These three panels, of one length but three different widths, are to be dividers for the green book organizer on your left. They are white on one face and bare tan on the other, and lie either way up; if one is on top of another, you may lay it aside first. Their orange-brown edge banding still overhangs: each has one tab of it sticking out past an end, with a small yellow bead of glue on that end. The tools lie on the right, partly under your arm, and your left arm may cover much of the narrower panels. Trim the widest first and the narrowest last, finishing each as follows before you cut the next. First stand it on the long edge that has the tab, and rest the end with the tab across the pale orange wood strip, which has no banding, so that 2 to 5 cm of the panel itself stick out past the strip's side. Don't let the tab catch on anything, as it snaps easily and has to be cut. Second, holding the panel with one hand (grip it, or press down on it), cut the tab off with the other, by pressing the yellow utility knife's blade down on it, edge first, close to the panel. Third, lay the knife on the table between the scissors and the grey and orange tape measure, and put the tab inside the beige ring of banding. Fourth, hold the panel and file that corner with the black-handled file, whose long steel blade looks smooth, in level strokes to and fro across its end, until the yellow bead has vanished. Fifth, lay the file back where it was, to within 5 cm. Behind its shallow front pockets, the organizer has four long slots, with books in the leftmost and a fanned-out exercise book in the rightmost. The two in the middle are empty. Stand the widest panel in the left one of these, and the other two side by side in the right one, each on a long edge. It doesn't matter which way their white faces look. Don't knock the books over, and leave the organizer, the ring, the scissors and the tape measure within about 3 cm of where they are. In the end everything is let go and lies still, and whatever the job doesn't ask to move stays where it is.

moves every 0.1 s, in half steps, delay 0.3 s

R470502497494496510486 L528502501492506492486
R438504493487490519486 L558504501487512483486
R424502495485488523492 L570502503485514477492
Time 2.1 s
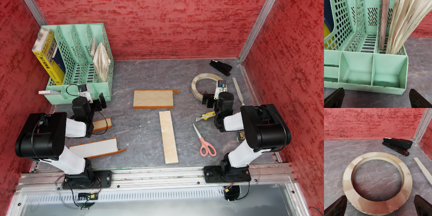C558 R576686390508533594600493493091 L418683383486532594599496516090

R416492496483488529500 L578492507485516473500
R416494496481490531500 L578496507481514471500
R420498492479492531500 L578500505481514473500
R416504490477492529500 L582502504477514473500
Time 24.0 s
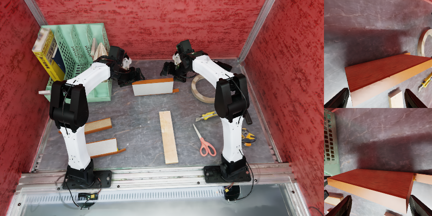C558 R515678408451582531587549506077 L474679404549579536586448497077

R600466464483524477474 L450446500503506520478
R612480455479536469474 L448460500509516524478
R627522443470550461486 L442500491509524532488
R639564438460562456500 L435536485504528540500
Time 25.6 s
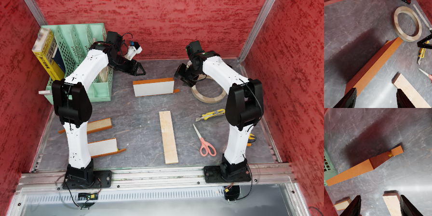C558 R529674397465589530584544469051 L481662405562574525571461441054

R639558436472552451500 L434558497499516534500
R631550442474544453500 L432560495493508532500
R641554432472552449500 L432560497497516532500
R631544444476544453500 L432560495493508532500
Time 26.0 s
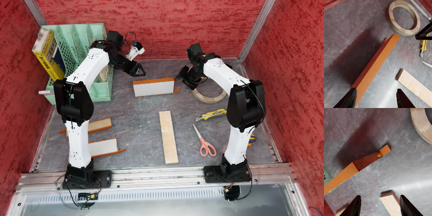C558 R533677395472592529581539456051 L482662404563575522563468429054

R643552432474552449500 L432558495497514532500
R633544438476544451500 L430558493495506532500
R643548430476552447500 L432556495499516532500
R631540438478544451500 L430558495493508530500
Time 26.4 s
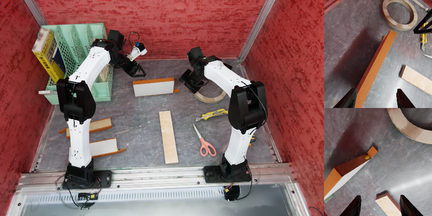C558 R538680392480594528577533445051 L483663405564575518554474420054

R643546428476552447500 L434558497497516530500
R631538436478544451500 L430560493493508530500
R643542426478550447500 L432558493497516530500
R633534434480542449500 L430558491493508530500
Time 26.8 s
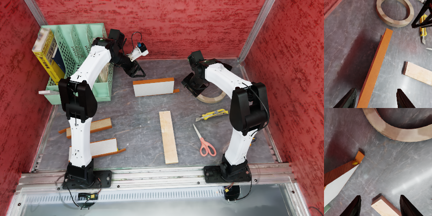C558 R542683389488596526570527434051 L484662405564575516544481412054

R645538424480550445500 L432556495497516530500
R635530434482542447500 L430560493493508530500
R646536422480550443500 L432560493495518528500
R633528432482542447500 L430560489491510528500
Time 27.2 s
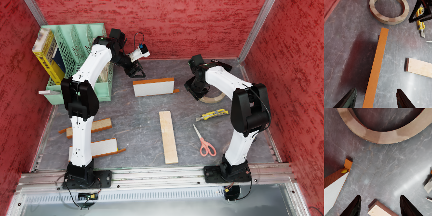C558 R547686386496597524562521425051 L484662404565575513533488406054

R641530424482546445500 L430560491493514528500
R631520432482538449500 L428562489489506528500
R635522428482540447500 L428560491491508528500
R635522428482540445500 L428562491491508528500
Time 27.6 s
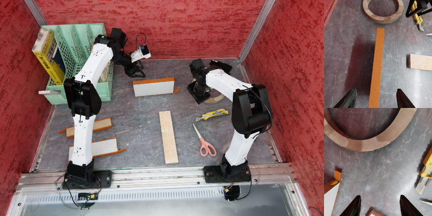C558 R552689382505597522553517417051 L485663405566575510521495402054

R629520428482536447500 L428560493489504528500
R619514433482528451500 L428558493487498527500
R619510435484528451500 L428566491485496527500
R623510431484530449500 L428572493485496527500
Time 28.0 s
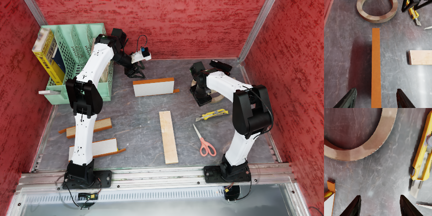C558 R556692380511597521544514411051 L486663404566574507511500401054

R625514427482532447500 L428578493485496527500
R623512427482530449500 L428582493483494527500
R621510429482530449500 L428584493483494527500
R621510429480528449500 L428578497485494527500
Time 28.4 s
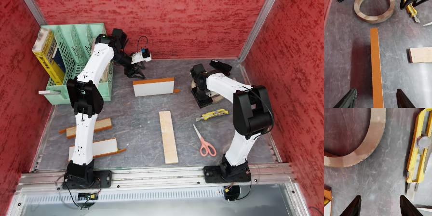C558 R558693379515597520539513409051 L486663404566574506506503400054

R621508429480528449500 L430576497487494527500
R619506431480526449500 L428574497485494527500
R613506431480522451500 L428574495483492527500
R609504433480520453500 L428568495483490525500
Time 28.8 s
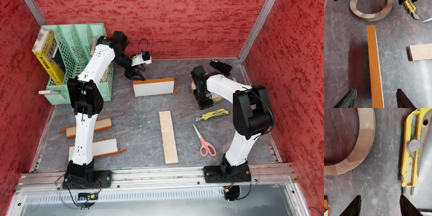C558 R561695377519596519532512406051 L486666404566575505502504400054

R607504433478516453500 L428564495483488525500
R605502435478516455500 L428564495481488525500
R605502435478516455500 L428560495483486527500
R595498440480512457500 L434554493483488525500
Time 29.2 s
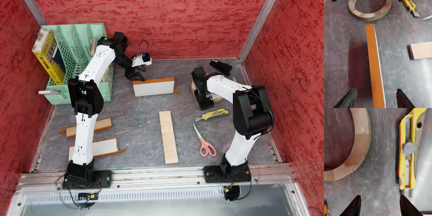C558 R562695377521596518529511405051 L486668404566575504500505400054

R576492451484508461500 L450548490487492525500
R558486464488504465500 L470532491491496520500
R547486474491502472500 L482520493495498516500
R537488480493500478500 L488512497499498512500
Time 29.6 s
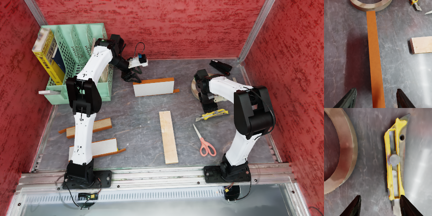C558 R568697373528595512524505403051 L480672404564577503504500400054

R529490487497500482500 L494508500500500508500
R520494493499500488500 L498502502
R512498499498500492500 L500498504
R504500500 L502494506
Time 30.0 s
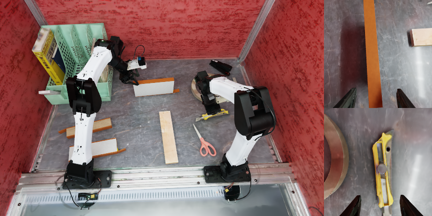C558 R573696370537593509523500403051 L477676403558582501506497400054

L504488506
R498502502 L504490504
R496502504 L504492502
R496502504 L502496500
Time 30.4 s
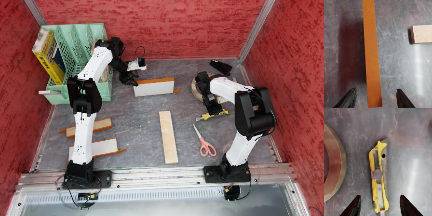C558 R575695369541591508523498403051 L476677403556583500506496400054

R496502504
R496502504
R496502502
R496502502
R496502502
R496502502
R496524502 L520508505504490496500
R496542502 L534518509504482494500
R498548500 L536514510506480494500
R498550496 L537496518512484495500
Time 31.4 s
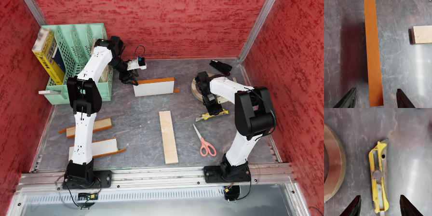C558 R575695369542591508523498403051 L477677403556583501506497400054

R498544498 L531482523516488495500
R496540500500498502500 L521480523514492497500
R498538498 L515486517512494497500
R498534496 L514490511510496498500
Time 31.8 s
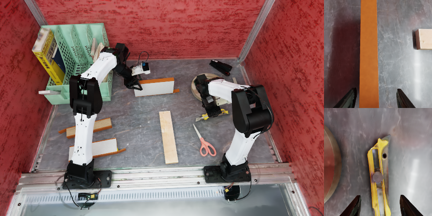C558 R575701369542591507523497403051 L481685403557582502512494401054

R498526494 L510492506506496500500
R498524494 L510490506506496500500
R498526494 L510492506506496500500
R498530492 L512498507506496500500
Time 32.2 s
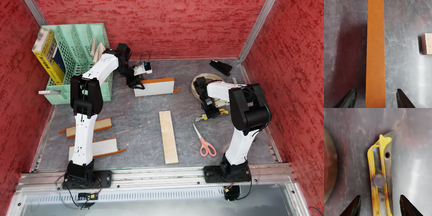C558 R575705370542591508523498403051 L484685404558581505513497401054

R498528490 L510500504
R498522490 L506500502
R498516492 L502496504
R498514492 L500496504
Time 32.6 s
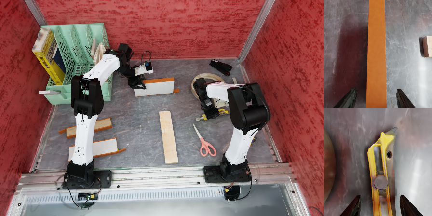C558 R575707370542591508523498403051 L485686405559581506514498401054

R498514490 L498494502
R499514488 L498494502
R498512490 L498494502
R498506494 L500490502
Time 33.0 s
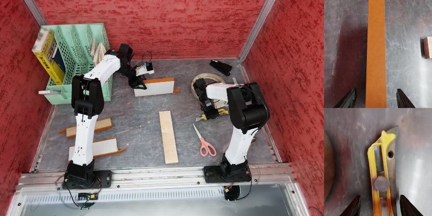C558 R575708370541591509523499403051 L486686405559581507514498401054

L500486502
L500486500
L500488500
L500492500
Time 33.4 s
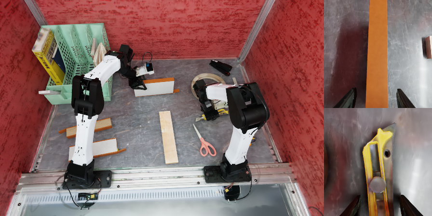C558 R575709369541591508523498403051 L486687405558581507515498401054

hold
hold
L500504500
R500502498500500502460 L500504500498500500460
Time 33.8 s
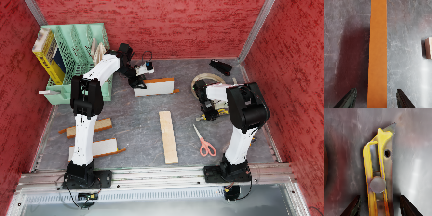C558 R575709369541591508523497403051 L486685405558581509515500401054

R500502498500500502460 L500504500498500500460
R498502500500502502466 L500504500498500500465
R498502500500502502466 L500504500500500500479
R500502502500502502466 L500504500500500500479
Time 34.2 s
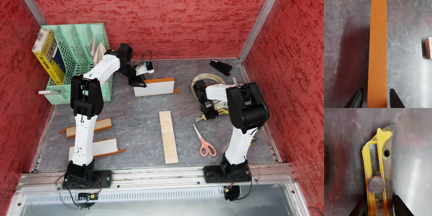C558 R575709369542591507524497403034 L486685405558581509515500401029

L500504500500500500479
R500456502 L500460500
R500410502 L498416498
R498380502504500506490 L501398488
R498354510510498508490 L507400476502504492490
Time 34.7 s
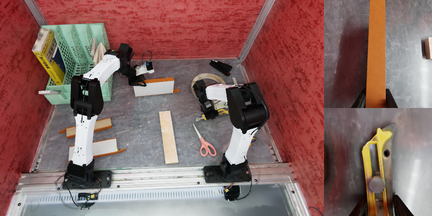C558 R575709368542591507524497403034 L486685405558581509515500401022

R495370512513494517490 L510436450498506490490
R492400508513492521490 L511452430499506488490
R490430508513490529490 L515446425505508484490
R483442513517486533490 L523436437513508479490
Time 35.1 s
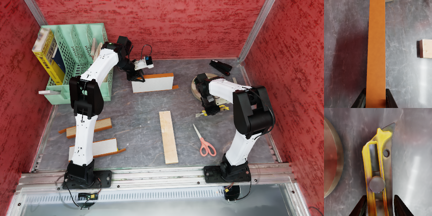C558 R573697369536593509525500403034 L484676404555583508516499401022

R475448521522484539490 L528430453521508475490
R471452525528482541490 L530436455521508473490
R467456529530480543490 L530442451517508473490
R464456534534480544490 L532444449515508471490
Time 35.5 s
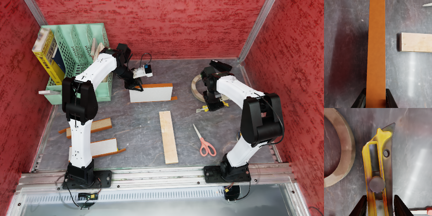C558 R571689369521597514529507404034 L483678390553585501514492401022

R464452538538478544490 L534444449513508471490
R462450542540476544490 L534444447513508471490
R462446544544474542490 L536444448513510471490
R462444548546474540490 L534444445513510469490
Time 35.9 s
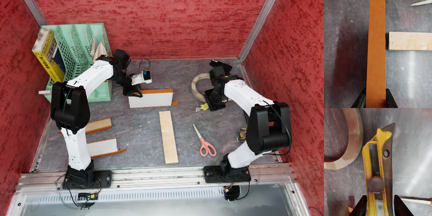C558 R567687369499598522532521408034 L483677380555583502513494401022

R460440548550472538490 L534450449513510469490
R462436550552472536490 L532456453511508470490
R462434550555470534490 L533474469511508472490
R464430552559468535490 L533492485511508472490
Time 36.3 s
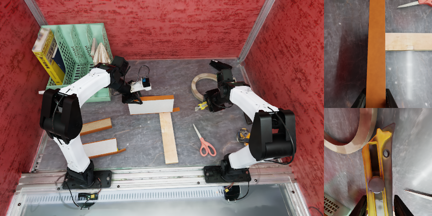C558 R562687371477592531534538414034 L484676369558582501510494401022

R464428552561468533490 L532486499511506474490
R464424550563466531490 L530474509511506476490
R462420550565466529490 L531456515513506477490
R464418550567466529490 L531454513513506477490
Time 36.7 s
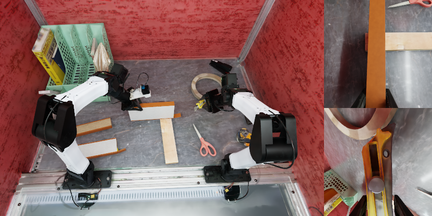C558 R558686373457581540535555425034 L484679362560580501509494401022

R466420549567466527490 L530456511511506476490
R466424547567464525490 L530456509509506478490
R468428545567464523490 L526458505509506478490
R468428543567464521490 L522464503507504482490
